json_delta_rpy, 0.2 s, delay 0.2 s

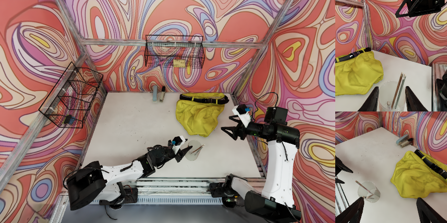R 239 -261 336, 60 61 -51, 71 -71 -2, 79. L 190 -72 227, 43 -90 -5, -90 -44 3, 39. Camera -97 57 899, 60 -5 -80, -6 -100 1

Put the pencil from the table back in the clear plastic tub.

{"right": {"grip": 0.87}, "left": {"position": {"x": -12.0, "y": 21.1, "z": 21.9}, "rotation": {"roll": -0.2, "pitch": 0.0, "yaw": -0.1}, "grip": 0.86}}
